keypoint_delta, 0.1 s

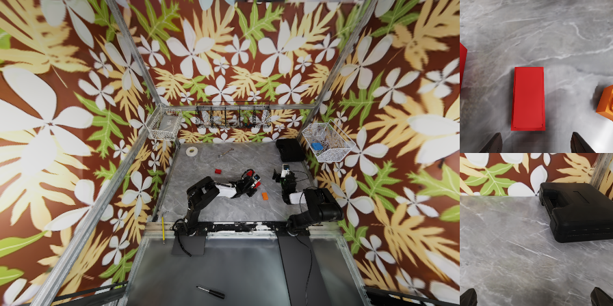R 361 815 495, 12 29 95, 99 -6 -11, 93. L 152 881 402, 57 70 42, 59 0 -81, 57. Camera 922, -1 77 64, 100 2 0

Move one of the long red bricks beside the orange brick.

L516517517501496505506496498
